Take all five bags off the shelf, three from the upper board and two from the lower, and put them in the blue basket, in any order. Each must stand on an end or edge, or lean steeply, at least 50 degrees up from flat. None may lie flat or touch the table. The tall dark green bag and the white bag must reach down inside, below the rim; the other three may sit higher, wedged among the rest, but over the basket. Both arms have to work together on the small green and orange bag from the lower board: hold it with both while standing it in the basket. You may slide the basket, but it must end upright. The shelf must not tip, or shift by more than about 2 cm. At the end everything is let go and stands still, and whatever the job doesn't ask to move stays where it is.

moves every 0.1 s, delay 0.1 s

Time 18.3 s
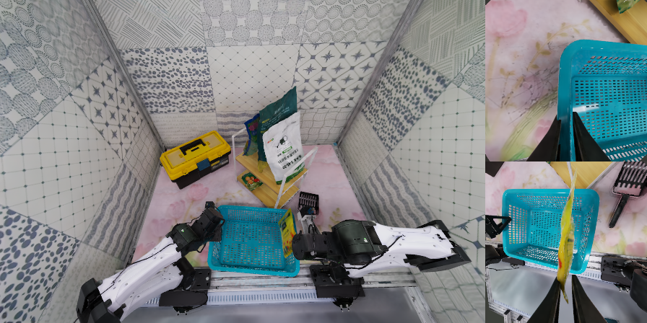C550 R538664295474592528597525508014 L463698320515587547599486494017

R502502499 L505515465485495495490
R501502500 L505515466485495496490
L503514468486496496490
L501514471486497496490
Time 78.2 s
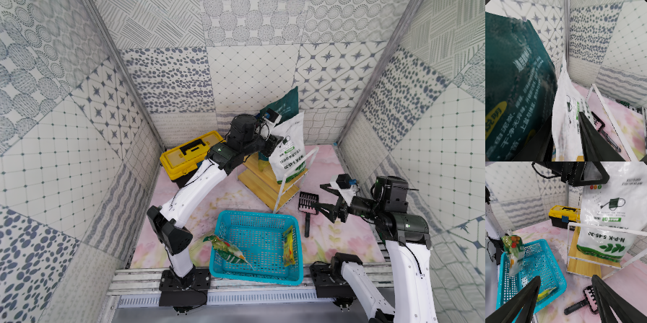C550 R554637328423538552555498583073 L525615377574527561563501423035

L506501498499501500465
L507503497498502500482
L507503497499502500483
L506503497499502500483
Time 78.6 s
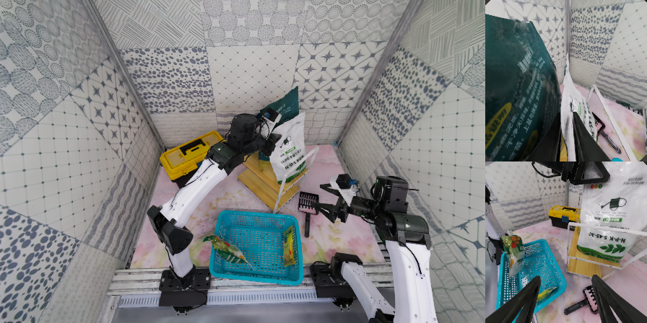C550 R554637328423538552555498583073 L525614377574527562564501423018

L505500497
L505497497
L504488496500501501490
L503479495
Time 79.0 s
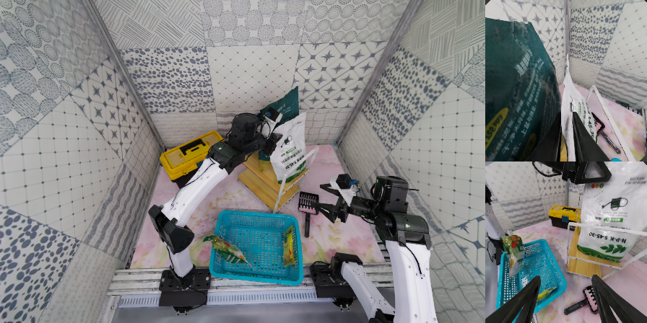C550 R554637328423538552555498583073 L526614378574528562564501423017

L502476492505497504490
L498474490510494506490
L495477491510494505490
L491480496508495502490
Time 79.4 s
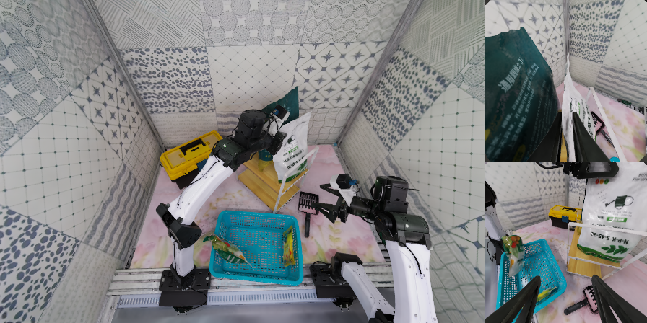C550 R554637328423538552555498583073 L530611375571531563564508424017

L488483503506496500490
L487483505506496499490
L487484504505497499490
L487484504505497498490
L488484504505497498490
L490484502505497498490
L490484502505498499490
L490485502505498499490
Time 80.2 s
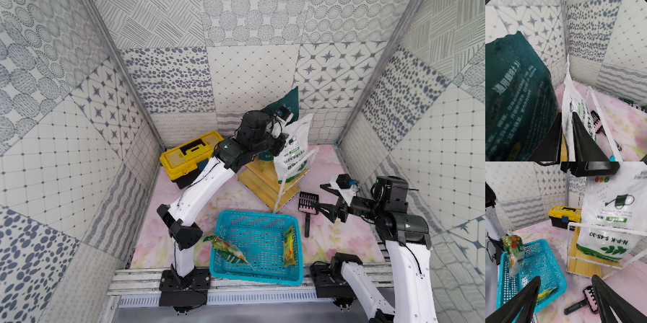C550 R554637328423538552555498583073 L530611374571532563564509424017

L491485502505497498490
L492486502504497497490
L494487501503498497490
L498489500502499496490
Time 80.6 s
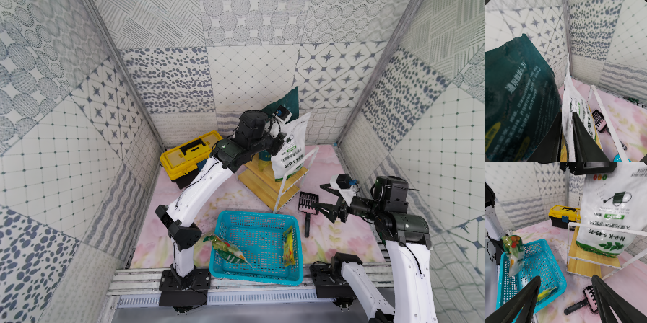C550 R554637328423538552555498583073 L527610375568532566566513426017

L502489498501501495490
L504490496501502495490
L505490496501502495490
L504490497501502495490
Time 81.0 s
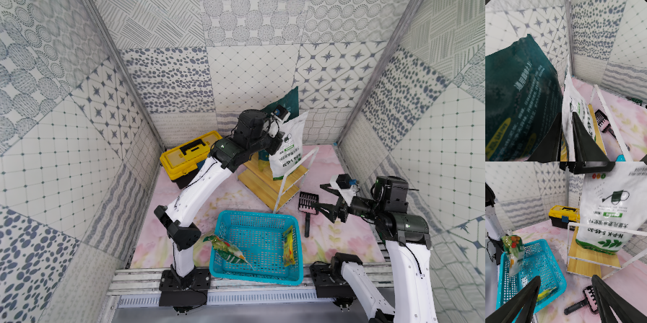C550 R554637328423538552555498583073 L526610375567532567567514427016

L504490497501501496490
L504491498501501496490
L503491498501501496490
L502492499501501497490
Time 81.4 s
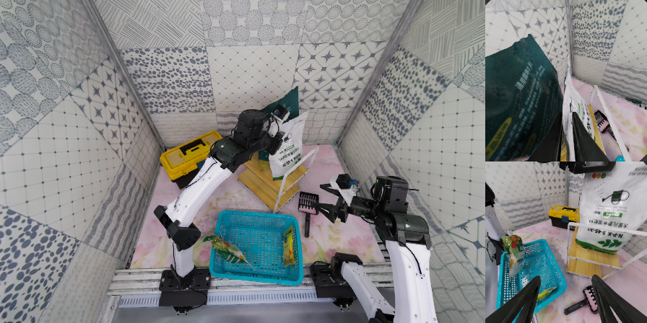C550 R554637328423538552555498583073 L527609375567531567567512427016

L502493499501501497490
L502494499
L501495499
L500496499
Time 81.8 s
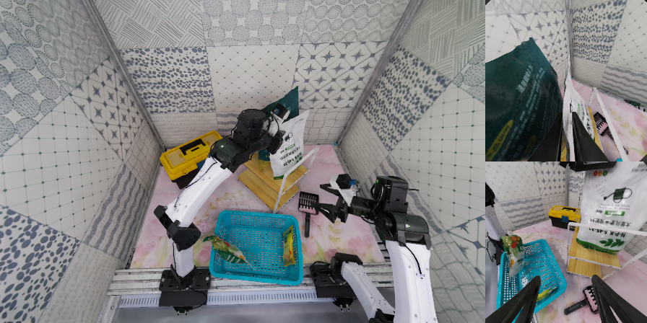C550 R554637328423538552555498583073 L527608375568529567567511427016

L500497499
L500498499
L499498500
L498495499
L497493498
L493487495
L489486493
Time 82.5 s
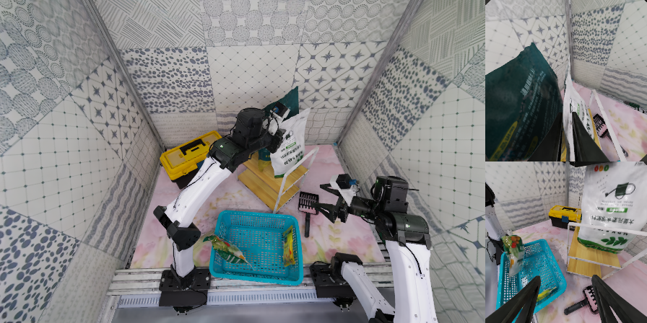C550 R554637328423538552555498583073 L526604375569526568567511427016

L480491485498500503490
L474499480497501504490
L477511483495500506490
L473514481495501507490
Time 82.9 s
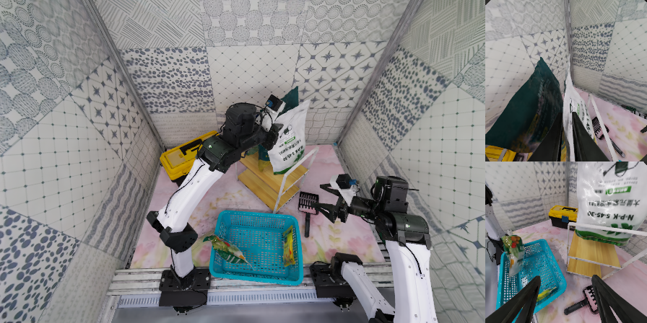C550 R554637328423538552555498583073 L520596368570522568567511427016

L471514481497502508490
L474518484497503508490
L472519481498505511490
L472518480499508512490
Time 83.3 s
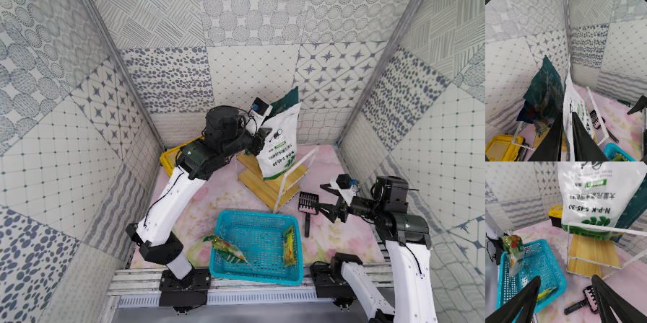C550 R554637328423538552555498583073 L510593361571523567566513426016

L475520481499510513490
L473524478498512514490
L473528476497514515490
L477532477496515515490
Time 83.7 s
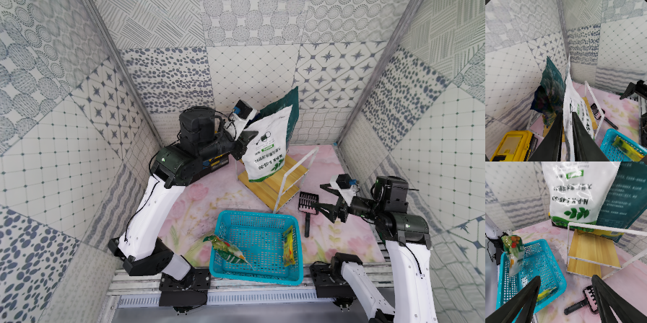C550 R554637328423538552555498583073 L499590353574524563559520422016

L478538475495518515490
L480543473493522514490
L486544477491520512490
L492552478489524509490
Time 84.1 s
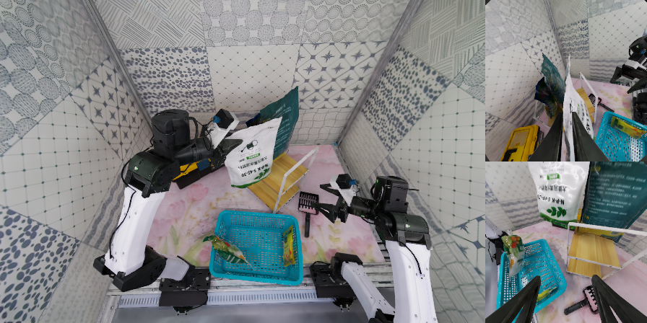C550 R554637328423538552555498583073 L488592346579528555548527417016

L497560478486528507490
L501569480484530504490
L505571481482531502490
L509557483484527500490
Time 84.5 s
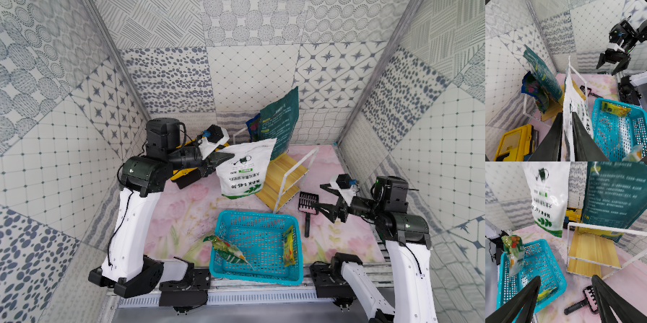C550 R554637328423538552555498583073 L485606342587534537530523408016

L510552482484526497490
L510553481483526495490
L509553484482524495490
L508554483480523494490
